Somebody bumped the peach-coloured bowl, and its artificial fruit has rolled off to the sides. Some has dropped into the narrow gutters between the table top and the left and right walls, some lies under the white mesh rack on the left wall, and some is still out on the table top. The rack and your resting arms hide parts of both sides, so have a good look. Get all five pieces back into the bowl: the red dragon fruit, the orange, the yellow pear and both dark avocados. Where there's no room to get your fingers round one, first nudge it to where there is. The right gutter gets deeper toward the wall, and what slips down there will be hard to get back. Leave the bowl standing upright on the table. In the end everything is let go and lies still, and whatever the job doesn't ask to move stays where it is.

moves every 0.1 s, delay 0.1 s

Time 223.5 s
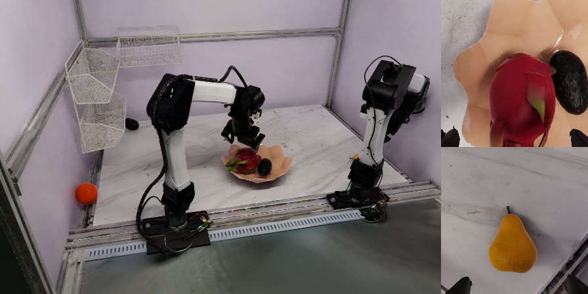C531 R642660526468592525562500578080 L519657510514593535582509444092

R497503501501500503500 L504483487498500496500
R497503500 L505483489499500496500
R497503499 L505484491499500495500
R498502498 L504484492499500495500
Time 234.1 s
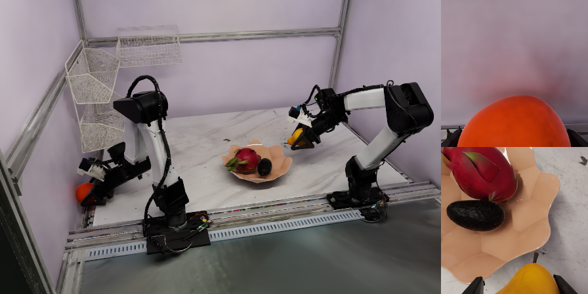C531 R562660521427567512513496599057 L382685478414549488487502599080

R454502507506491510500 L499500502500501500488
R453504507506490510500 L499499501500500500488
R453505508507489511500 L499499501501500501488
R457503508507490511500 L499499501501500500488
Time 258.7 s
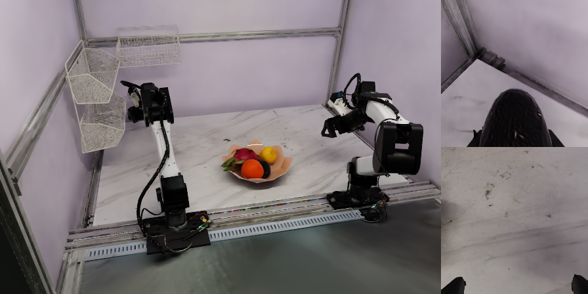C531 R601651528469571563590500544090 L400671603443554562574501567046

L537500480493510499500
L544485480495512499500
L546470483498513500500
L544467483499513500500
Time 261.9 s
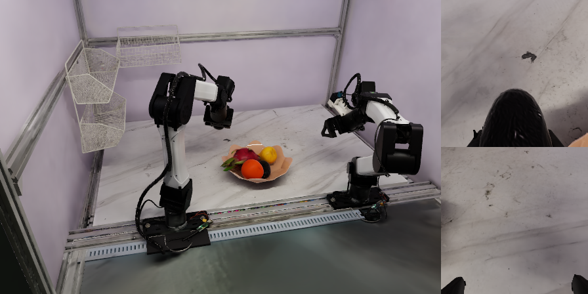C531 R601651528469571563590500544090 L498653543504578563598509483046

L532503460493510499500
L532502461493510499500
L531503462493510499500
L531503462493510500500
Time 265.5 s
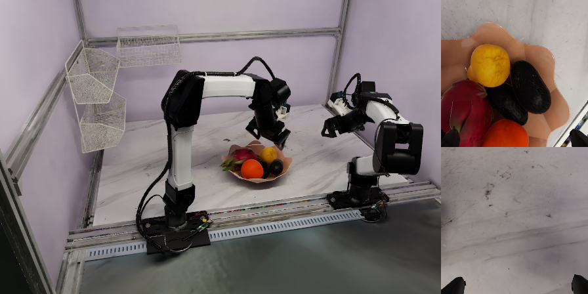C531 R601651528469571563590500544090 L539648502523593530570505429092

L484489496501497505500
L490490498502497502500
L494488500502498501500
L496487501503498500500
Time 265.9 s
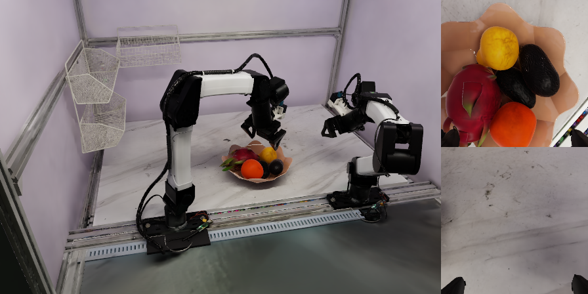C531 R601651528469571563590500544090 L535647500517594528570508430092

L497487501503498499500
L498490501503498498500
L499494501
L500498501
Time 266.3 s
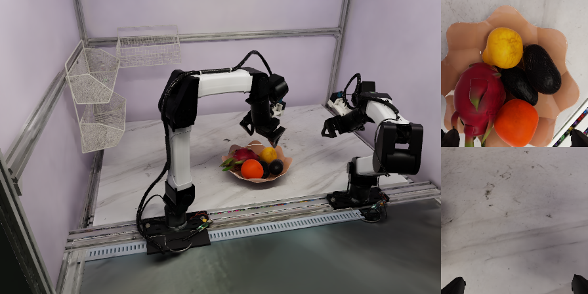C531 R601651528469571563590500544090 L534644501517594531572510431092

L501502501
L502502501
L501502500
L501502500
L501502501
L501502500
L501502500
L501502500
L501502500
L501502500
L501502500
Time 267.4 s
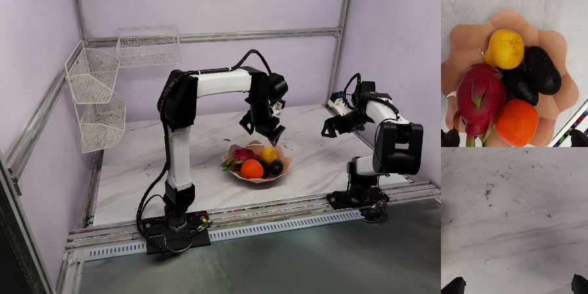C531 R601651528469571563590500544090 L534644501517593532572510431092

L501502500
L500502500
L500502500
L500502500
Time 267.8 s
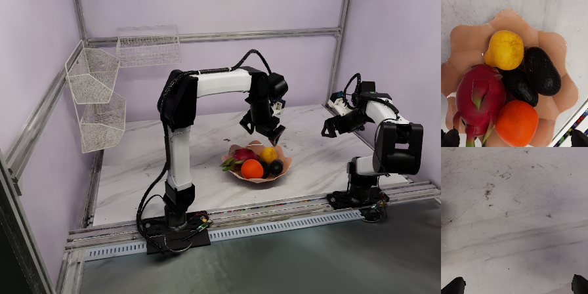C531 R601651528469571563590500544090 L534643501518593532572510432092

L500502500
L500502500
L500502500
hold
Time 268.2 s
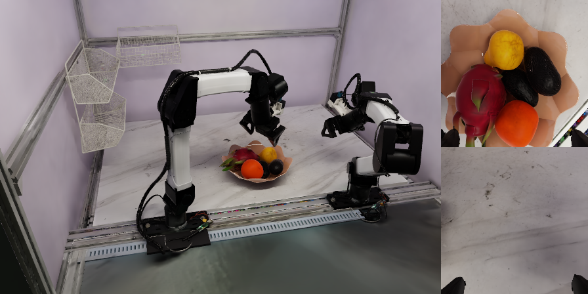C531 R601651528469571563590500544090 L534644501518593532572510431092

done
